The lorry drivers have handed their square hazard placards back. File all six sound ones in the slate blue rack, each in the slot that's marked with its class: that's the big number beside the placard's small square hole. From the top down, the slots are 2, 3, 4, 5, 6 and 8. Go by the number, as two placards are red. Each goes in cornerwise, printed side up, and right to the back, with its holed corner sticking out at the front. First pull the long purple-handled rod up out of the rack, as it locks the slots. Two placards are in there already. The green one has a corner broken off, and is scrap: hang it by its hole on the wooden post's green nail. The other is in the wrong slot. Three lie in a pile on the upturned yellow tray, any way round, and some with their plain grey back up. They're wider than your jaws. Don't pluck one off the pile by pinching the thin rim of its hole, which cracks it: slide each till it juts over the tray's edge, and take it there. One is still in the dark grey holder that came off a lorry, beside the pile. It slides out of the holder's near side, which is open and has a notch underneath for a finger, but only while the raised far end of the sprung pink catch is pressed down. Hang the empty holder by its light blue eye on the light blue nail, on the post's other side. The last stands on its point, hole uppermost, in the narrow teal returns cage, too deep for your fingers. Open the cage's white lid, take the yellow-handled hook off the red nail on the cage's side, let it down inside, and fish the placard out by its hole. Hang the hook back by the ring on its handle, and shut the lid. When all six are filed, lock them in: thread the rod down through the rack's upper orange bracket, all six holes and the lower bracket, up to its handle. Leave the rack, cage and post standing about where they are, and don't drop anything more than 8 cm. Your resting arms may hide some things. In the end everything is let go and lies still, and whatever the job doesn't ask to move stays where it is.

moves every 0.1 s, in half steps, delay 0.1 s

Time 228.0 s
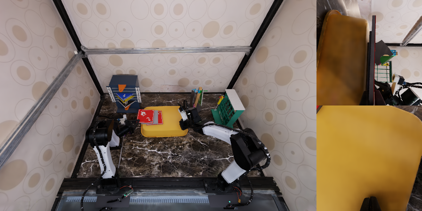C551 R537698376471576558590500545000 L463696379576506564505400504006

R501420479488498516514 L522418488497510495495
R498400484490500532507 L540408481497516495500
R496390493490504556510 L574418468499530496500
R499382502492508572505 L603430458499542496496
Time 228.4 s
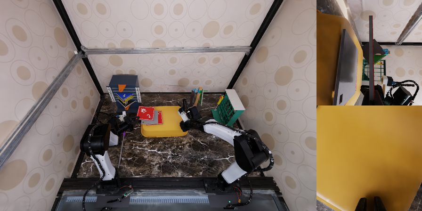C551 R537697367464584541587514546008 L467682378579504561503400502005

R500382506491510583514 L617442450499550496496
R496388501489508586509 L619444448499552496496
R496398493488504586514 L610440448501550496496
R496400493489504586510 L603434450505546495496
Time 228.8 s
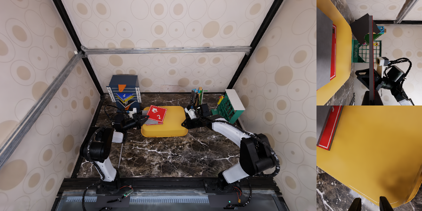C551 R539691364439573531579552532026 L486675372592503540502400503005

R499394498493504584514 L577444461505536497496
R499386502498504585509 L554454469505528497496
R503382510501504582514 L527466478506516498496
R506380513503504580510 L514474484506510498496
